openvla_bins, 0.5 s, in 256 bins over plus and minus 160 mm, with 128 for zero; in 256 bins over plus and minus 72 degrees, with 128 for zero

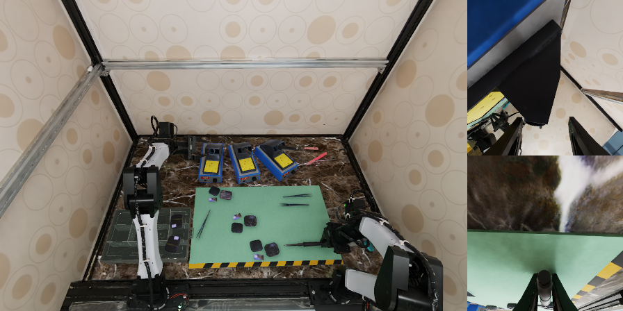R 347 337 863, -31 57 76, 3 81 -59, 13. L -126 -32 998, 87 0 49, 4 -100 -6, 51. Camera 898, 1 -63 -77

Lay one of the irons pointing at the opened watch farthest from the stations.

128 128 127 128 128 128 0 128 128 128 128 128 128 140
